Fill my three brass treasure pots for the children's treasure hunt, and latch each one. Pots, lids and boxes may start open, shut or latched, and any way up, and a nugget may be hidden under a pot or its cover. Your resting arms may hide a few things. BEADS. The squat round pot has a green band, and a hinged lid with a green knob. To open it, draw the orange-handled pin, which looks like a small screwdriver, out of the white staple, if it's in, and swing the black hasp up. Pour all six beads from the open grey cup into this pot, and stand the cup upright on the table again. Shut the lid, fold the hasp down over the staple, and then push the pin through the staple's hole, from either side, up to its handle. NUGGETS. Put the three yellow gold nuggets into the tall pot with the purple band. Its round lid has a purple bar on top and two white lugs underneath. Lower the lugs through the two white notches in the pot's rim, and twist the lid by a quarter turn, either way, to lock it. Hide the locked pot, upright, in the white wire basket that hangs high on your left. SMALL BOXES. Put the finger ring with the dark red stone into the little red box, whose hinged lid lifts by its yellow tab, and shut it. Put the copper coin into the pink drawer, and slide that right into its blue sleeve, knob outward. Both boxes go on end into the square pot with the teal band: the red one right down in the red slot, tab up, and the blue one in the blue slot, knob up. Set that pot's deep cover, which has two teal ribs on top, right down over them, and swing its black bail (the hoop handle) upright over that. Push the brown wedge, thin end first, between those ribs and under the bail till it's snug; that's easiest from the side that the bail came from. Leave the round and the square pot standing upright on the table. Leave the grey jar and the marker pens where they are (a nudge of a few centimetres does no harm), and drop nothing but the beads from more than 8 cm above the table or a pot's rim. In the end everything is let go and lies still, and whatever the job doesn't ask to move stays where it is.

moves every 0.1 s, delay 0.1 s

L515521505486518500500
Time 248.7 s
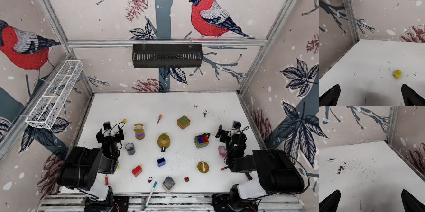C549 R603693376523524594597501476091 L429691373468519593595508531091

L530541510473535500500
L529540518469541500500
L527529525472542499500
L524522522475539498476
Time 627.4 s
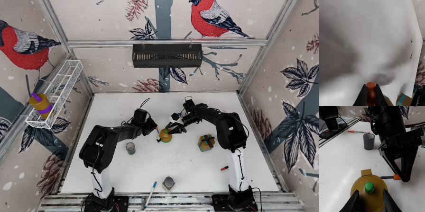C549 R513696372413538469466500594034 L494707386551570551566431529012

R491501498501500497500 L487491496503487498500
R489500498502499497500 L488490496503488498500
R488499496502498497500 L491493492503491498500
R488499497503498497500 L494494489502493499500
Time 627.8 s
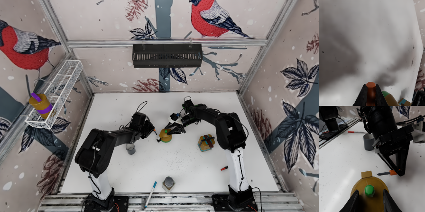C549 R511697370413538468466502594034 L491707383544570556563431536012

R492499500504499497500 L497495493502496499500
R495499503504500497500 L498494498502497499500
R496499504504500497500 L498495502502497498500
R497499504504500497500 L498496502502497499500
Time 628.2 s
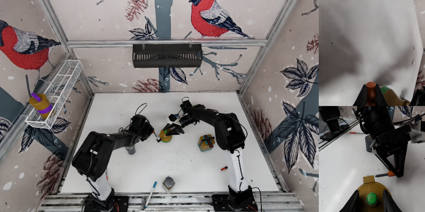C549 R509697369414538466464503593034 L490707380543570557562431538012

R497499504504500497500 L498496502502498499500
R497499504504500497500 L498496502502498499500
R497499504504500497500 L499496501
R498499503503501498500 L499497501
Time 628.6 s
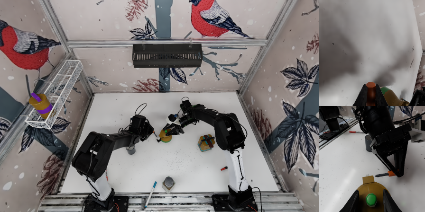C549 R509697369415539466464502593034 L490706380542569558561430538012

R499499503 L499498501
R500498502
R501498501
hold
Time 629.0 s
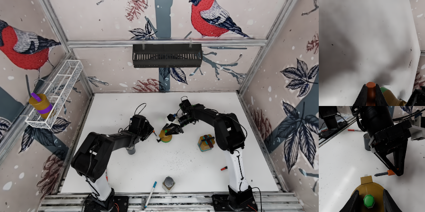C549 R509697370415542467465501594034 L490705381542568560560430538012

hold
hold
R501501499
R501502498
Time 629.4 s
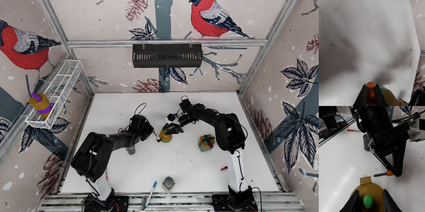C549 R508696370415542468465500594034 L490705381542568560560430538012

R501502498
hold
hold
hold
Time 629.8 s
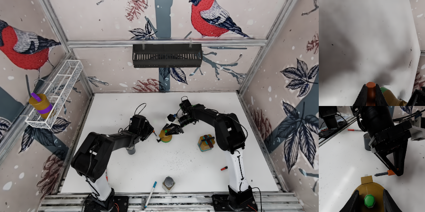C549 R509697370415542468465501594034 L490705381542568560560430538012

L500500503
L500500507
L501500503
L502500499
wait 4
R500499500500499500494
R500499500500499500494
R500499500500499500488
R499499502501500501488
R499500502501500500488
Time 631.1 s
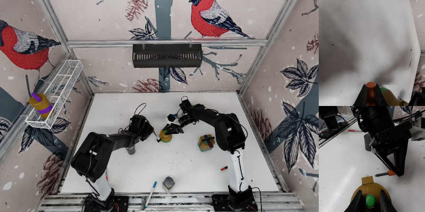C549 R509696369415541467465502594022 L490705381542568560560430538012

R500501502501500500490
R500501502501500500494
R500501502501500500495
R499501502501500500495
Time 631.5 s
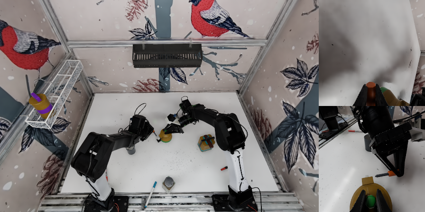C549 R509696369415541467465502594015 L490705381542568560560430538012

R499501502501500500504
R499501502
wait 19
L502499499
L504499498
L506499496
L507499494
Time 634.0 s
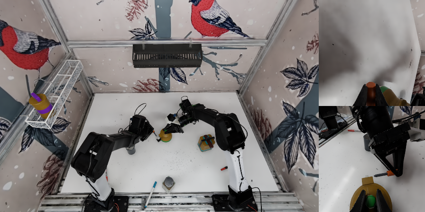C549 R509696370415541468465501594015 L490706380542568559560430538012

L506498495
L503498496
L501498497
L500499497
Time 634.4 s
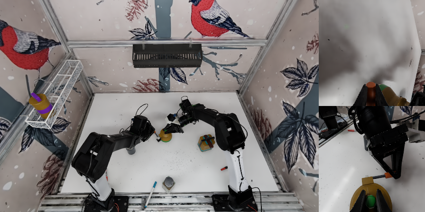C549 R509696370415541468465501594015 L491706380542569559561430537012

L500499497
L501499497
L501500497
L500502497
L499503498
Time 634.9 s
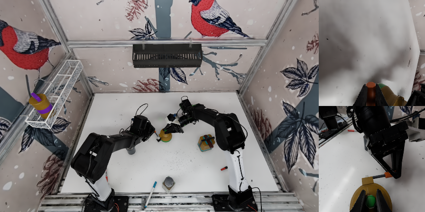C549 R509696370415541468465501594015 L492705379542568560560430537012

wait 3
L501499500
L502498500
L503498498
L503498497
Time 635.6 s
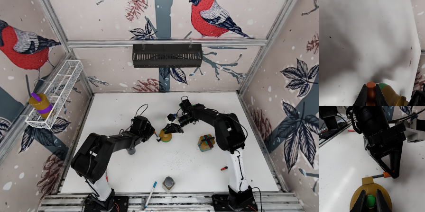C549 R509696370415541468465501594014 L492705379542569559560430538012

L503499496
L503499496
L503500496
L503499496
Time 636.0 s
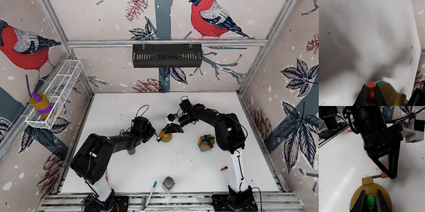C549 R509696370415541468465501594014 L492705377542569559560430538012

L502498498
L502499499
L502499499
L502499499
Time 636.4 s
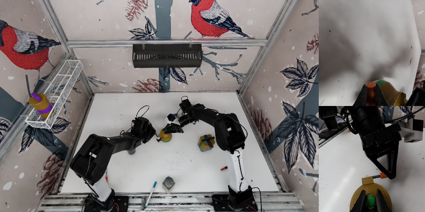C549 R509696370415541467465501594014 L493705377542569560560430538012

L502499499
L502499499
L502499499
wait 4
L502499497
L504499494500499499500
L506499490
L507499489
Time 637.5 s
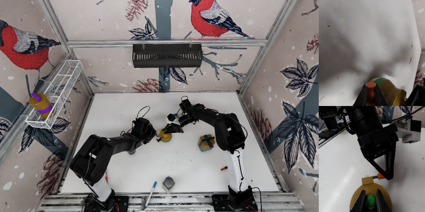C549 R509696370415541467465501594014 L494705375542569559560430538012

L507499489
L506499490501499500500
L503498494
L501499499
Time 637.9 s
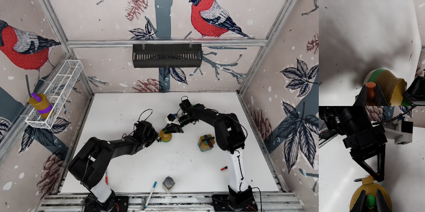C549 R508696370415541467465501594014 L496705371543569559560430538012

hold
L502499499
L502499499
L502499499
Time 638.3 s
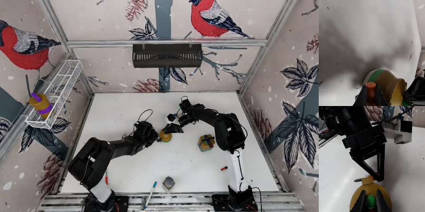C549 R508696370415541467465501594014 L496705371542568560560430538012

hold
hold
hold
L501499500500501500514
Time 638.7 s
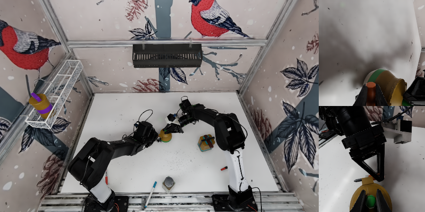C549 R508696370415541467465501594014 L496705371541568560560430538012

L501499500500501500511
L500500500500500500507
L502498501
L502498501
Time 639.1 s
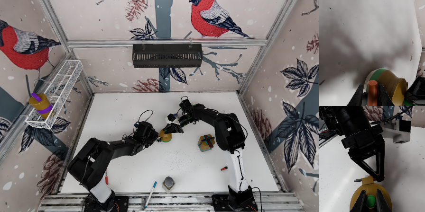C549 R509696370415541467465501594014 L496705371541569560560430539023

L502499501
L502499501
L502498501
L501499501
L502499501
L502499501
L501499501
L502499501
L501499501
L501499501
L501499501
L501499501
L501499501
L501498501
L496497494499501501500
L491496487497501502500
L485488481496501502507
L479484477496501503507
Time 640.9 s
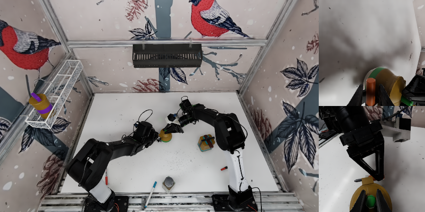C549 R509696370415541467465501594014 L497703370543568560560429538024

L473481478497499504514
L470482480497498505511
L472498484495497507506
L475513489494496508500
